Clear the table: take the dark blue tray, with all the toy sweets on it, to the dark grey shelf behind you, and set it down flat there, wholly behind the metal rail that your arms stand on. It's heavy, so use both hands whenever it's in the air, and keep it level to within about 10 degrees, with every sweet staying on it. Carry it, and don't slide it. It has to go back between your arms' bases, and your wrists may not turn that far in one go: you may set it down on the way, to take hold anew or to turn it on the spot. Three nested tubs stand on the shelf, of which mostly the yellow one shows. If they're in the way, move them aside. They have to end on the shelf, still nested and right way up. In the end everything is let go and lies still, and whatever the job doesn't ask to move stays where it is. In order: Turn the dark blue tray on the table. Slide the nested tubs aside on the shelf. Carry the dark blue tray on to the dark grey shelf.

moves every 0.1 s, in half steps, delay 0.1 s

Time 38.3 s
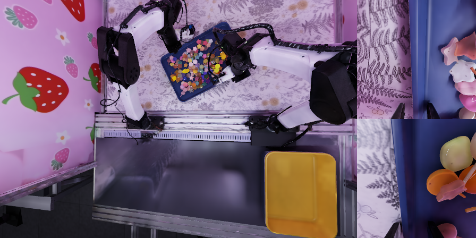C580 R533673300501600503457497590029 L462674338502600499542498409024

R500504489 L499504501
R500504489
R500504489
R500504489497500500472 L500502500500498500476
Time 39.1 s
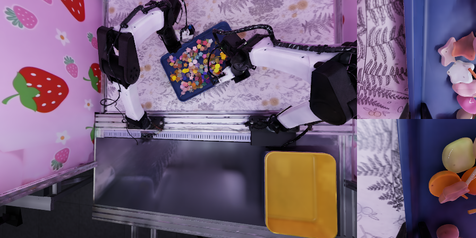C580 R533673300501600504457497590011 L462674337503600498542497409011

R502504490496500501490 L498502504
R502490496 L501490499
R501476499499502501490 L503476494503502500490
R501456499 L503456494
R501436499 L503436494
R501424499 L503424494
R500418503 L503414500
R500432508 L500420506507502502490
R498446510 L498430507510502502490
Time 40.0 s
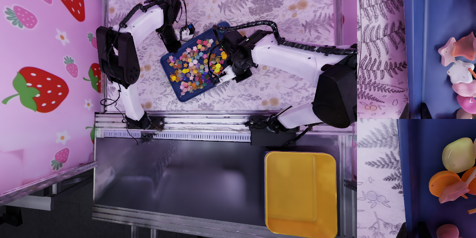C580 R533667298502600500457500590011 L463671336504600493542492410011

R497456511506502503490 L498438507511502503490
R497460511506502503490 L498442507511502503490
R498460513506502503490 L498442510513502502490
R497464514507502504490 L497442511514502503490
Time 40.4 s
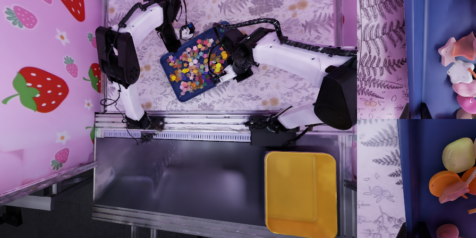C580 R534665298502600499457502590011 L463669335505600492542491410011

R494472514507500504490 L495448513514502503490
R493484513506500503490 L495462513513502505490
R494496508 L495480513508502503490
R496504504 L500494508507502502490
